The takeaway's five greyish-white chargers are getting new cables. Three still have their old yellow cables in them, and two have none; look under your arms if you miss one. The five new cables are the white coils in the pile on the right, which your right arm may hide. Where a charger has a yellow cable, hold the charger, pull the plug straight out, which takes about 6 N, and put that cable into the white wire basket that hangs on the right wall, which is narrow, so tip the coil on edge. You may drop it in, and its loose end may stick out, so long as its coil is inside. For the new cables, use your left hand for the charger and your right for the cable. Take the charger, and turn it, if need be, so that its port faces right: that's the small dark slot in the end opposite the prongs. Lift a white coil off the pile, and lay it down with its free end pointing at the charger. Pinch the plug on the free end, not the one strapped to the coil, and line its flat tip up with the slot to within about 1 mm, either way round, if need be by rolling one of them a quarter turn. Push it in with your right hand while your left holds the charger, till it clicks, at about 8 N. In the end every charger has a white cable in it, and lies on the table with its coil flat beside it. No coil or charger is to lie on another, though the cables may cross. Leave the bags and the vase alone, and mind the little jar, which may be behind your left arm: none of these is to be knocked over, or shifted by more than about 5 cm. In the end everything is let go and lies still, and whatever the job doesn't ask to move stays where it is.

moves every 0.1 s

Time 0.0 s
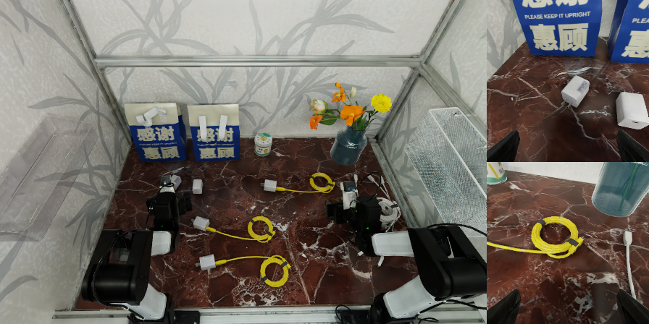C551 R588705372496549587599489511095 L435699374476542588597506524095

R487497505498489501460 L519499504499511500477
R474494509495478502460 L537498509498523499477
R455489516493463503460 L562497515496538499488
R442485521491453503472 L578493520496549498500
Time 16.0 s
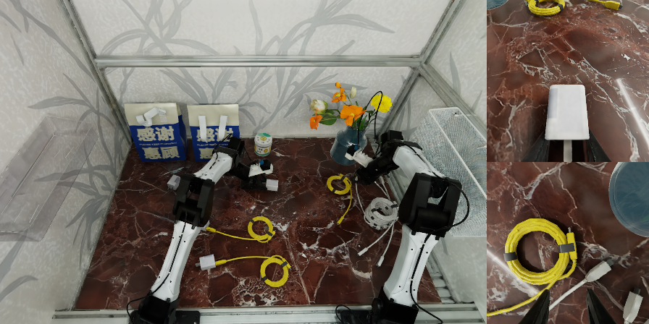C551 R610706395475593528577502564037 L523714391582556487485499401035

R500504500
R499503500
hold
hold
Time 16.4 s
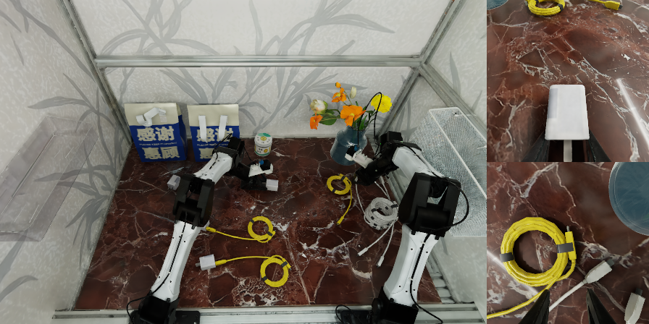C551 R610707395475593527577502564037 L523714391582556487485499401035

hold
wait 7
R493496496499488498500
R487494491499477497500
R480491486499462494500
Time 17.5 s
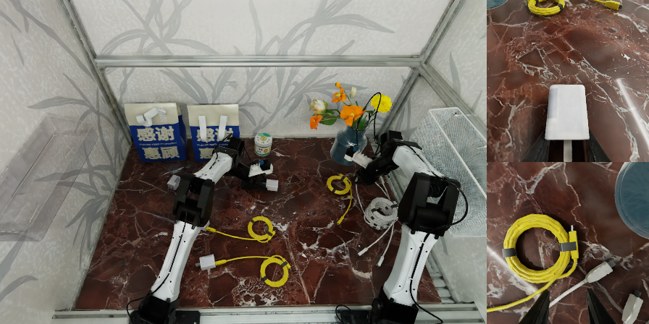C551 R610706395475593525570500571037 L523714391582556487485499401035

R472490481498451493500
R466493476497443492500
R465497472496440492500
R474511471495448492500
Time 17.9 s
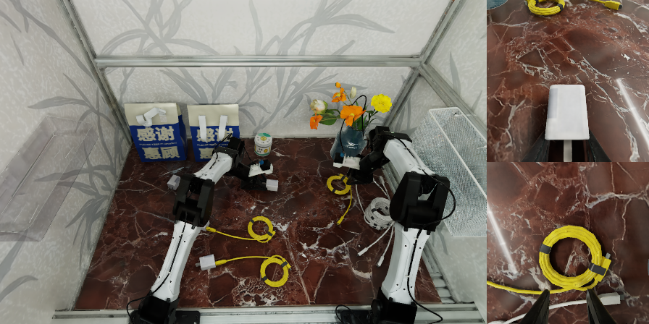C551 R600704391472595511526496596037 L523714391582556487485499401035

R482523474495457493500
R492530480496472495500
R498533485496483496500
R501527491497491497500
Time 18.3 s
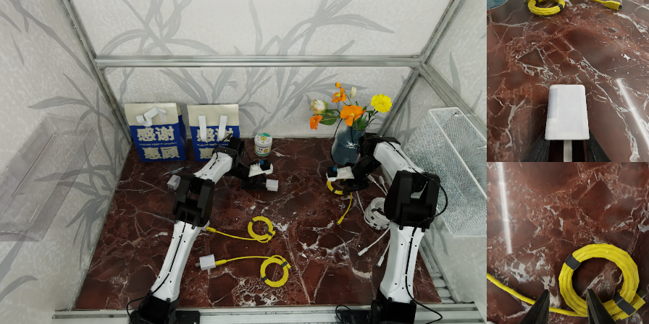C551 R596712386473596500500500600037 L523714391582556487485499401035

R501520497499494497500
R501511498500496498500
R500507497500497498500
R500504496499497498500
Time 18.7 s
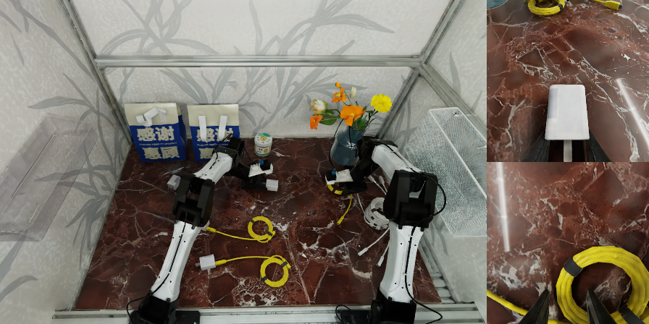C551 R597715386474596501498499600037 L523714391582556487485499401035

R500503496499497498500
R500501496498497499500
R499501496498497499500
R499501496498498499500
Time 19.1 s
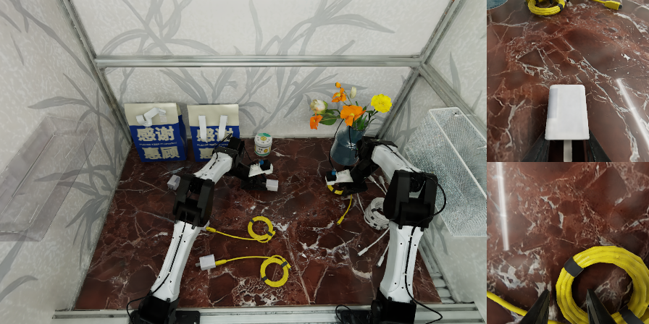C551 R597716386474597501497498600037 L523714391582556487485499401035

R499501496
R499501497
R500500497
hold
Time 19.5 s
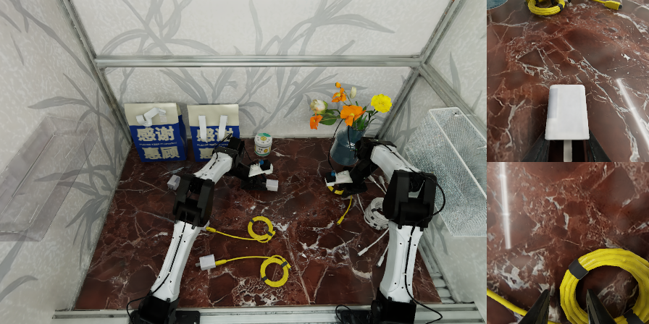C551 R597716385475597499495500600037 L523714391582556487485499401035

hold
hold
hold
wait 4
R500499501501500500462
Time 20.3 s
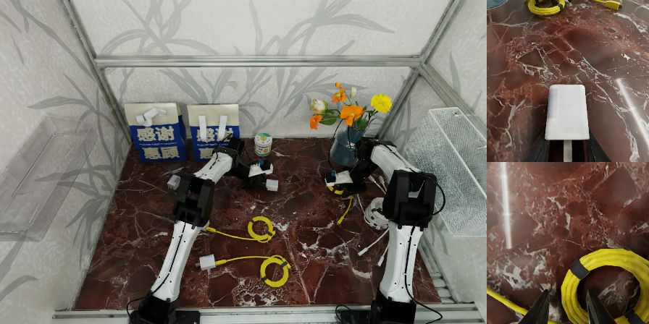C551 R597716385475597498495500600026 L523714391582556487485499401035

R500500501501500500462
R500500501500500500484
R500500500500500500485
R500500501500500500485
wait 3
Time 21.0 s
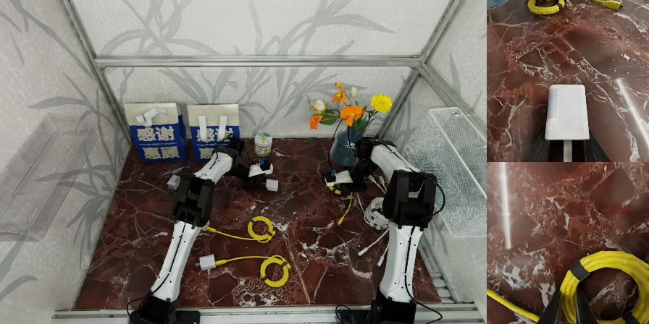C551 R597716385475597499495500600015 L523714391582556487485499401035

hold
hold
hold
R500486497
R500472496
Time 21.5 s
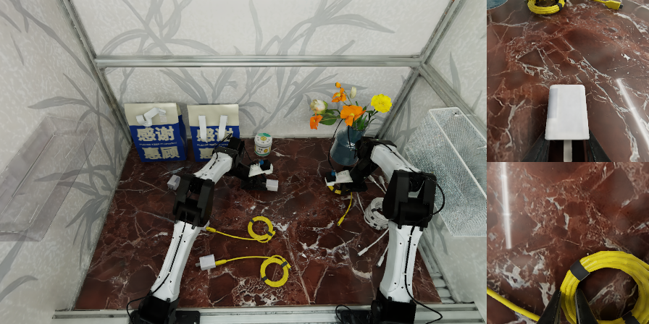C551 R597715385475597498495501600015 L523714391582556487485499401035

R496453483501510505490
R493438470502520509490
R490423457505534515490
R488412457511545519490
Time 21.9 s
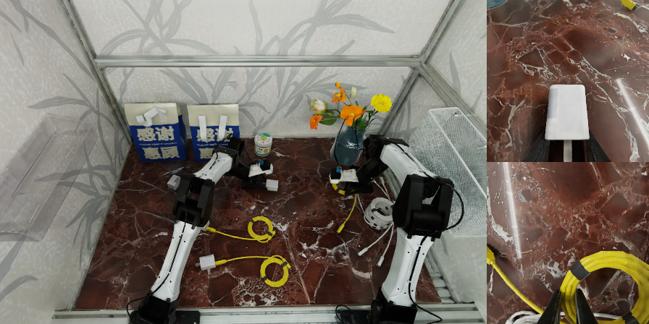C551 R595700374469595502513502599015 L523714391582556487485499401035

R490413464516554522490
R490419474520559522490
R491425483523561523490
R494427489524562522490
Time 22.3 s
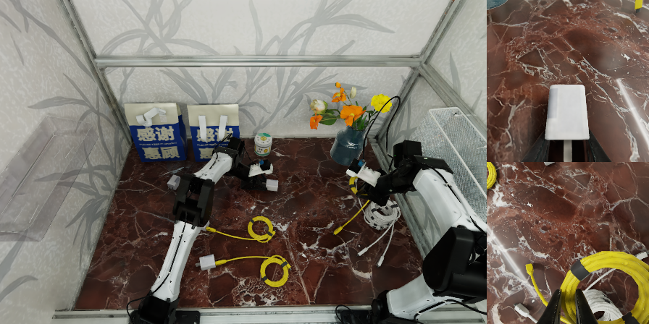C551 R593677360467587537565492576015 L523714391582556487485499401035

R501427495526562522490
R507425500527563520490
R516426503528563517490
R525427505529565515490
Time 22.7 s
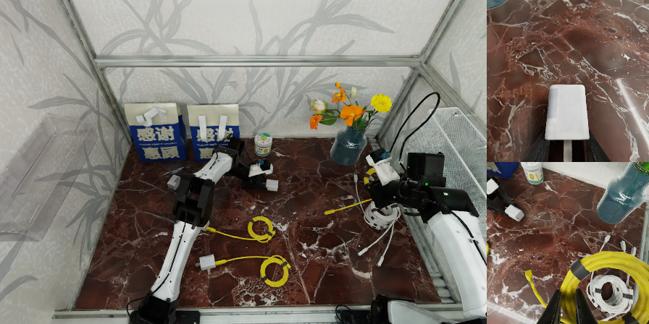C551 R592657355487571569596491528015 L523714391582556487485499401035

R536427507530567513490
R544426508532569511490
R553418510535571508490
R559412509538572506490
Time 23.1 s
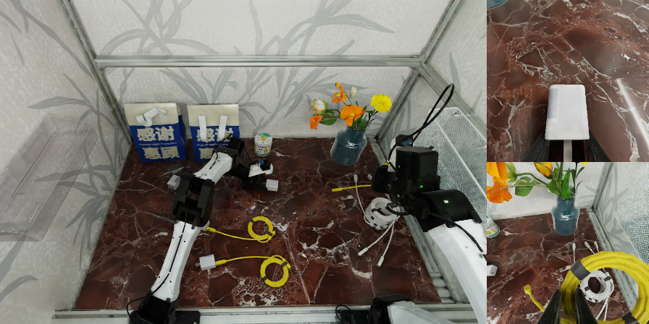C551 R599639358527556578595496469015 L523714391582556487485499401035

R564414505538572504490
R567420498537572503490
R572428491537570501490
R575435485537567499490
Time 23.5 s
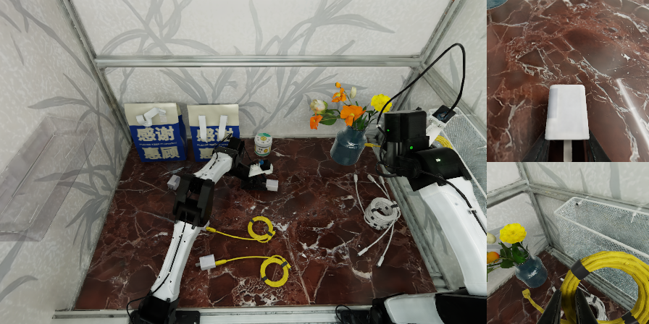C551 R616618364573537558558513419015 L523714391582556487485499401035

R581450480534560497490
R584461476531553495490
R579475476527543494490
R573481479525536493490
